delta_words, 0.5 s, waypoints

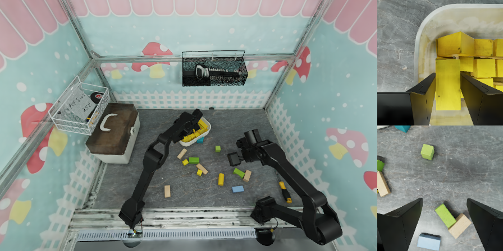R 276 736 380, -12 91 40, 96 0 29, 59. L -30 818 572, -22 93 30, 81 0 59, 27. Camera 887, 1 78 62, 100 -1 0

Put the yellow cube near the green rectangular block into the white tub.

R right 0 tipaway 0 open 1 L up 20 near 11 cw 3 open 11
